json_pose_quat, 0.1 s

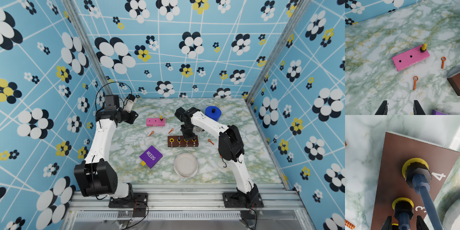R 345 -25 67, -1 1 -100, -96 -27 0, 27. L 398 288 247, 64 -30 -71, -43 -90 0, 29. Camera -116 65 884, 62 0 -78, 0 -100 -1
{"right": {"position": [0.345, -0.025, 0.067], "rotation": [0.002, -0.796, 0.606, 0.007], "gripper": 0.027}, "left": {"position": [0.398, 0.288, 0.247], "rotation": [0.086, 0.901, -0.202, 0.373], "gripper": 0.029}}

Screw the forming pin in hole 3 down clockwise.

{"right": {"position": [0.345, -0.024, 0.067], "rotation": [0.002, -0.893, 0.451, 0.000], "gripper": 0.028}, "left": {"position": [0.398, 0.287, 0.247], "gripper": 0.030}}
